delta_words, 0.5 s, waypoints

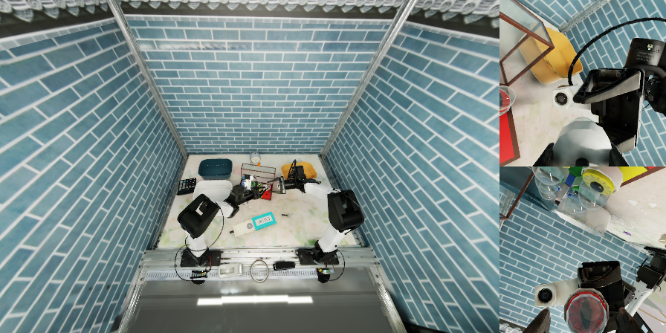R 124 741 450, -96 29 3, 12 47 -87, 54. L 88 739 436, 87 11 48, 34 -84 -42, 40. Camera 891, 1 77 63, 100 -1 0

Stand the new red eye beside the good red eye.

R near 2 close 30 L left 1 up 1 away 1 tipaway 0 close 10
